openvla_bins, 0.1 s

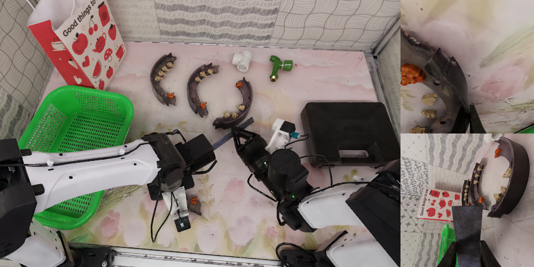R 98 2 673, -47 -66 59, 37 46 81, 26. L -77 141 686, -7 37 93, -94 28 -18, 5. Camera 711, -2 -45 -89

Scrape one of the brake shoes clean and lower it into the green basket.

139 131 121 130 138 150 0 128 128 128 128 128 128 0
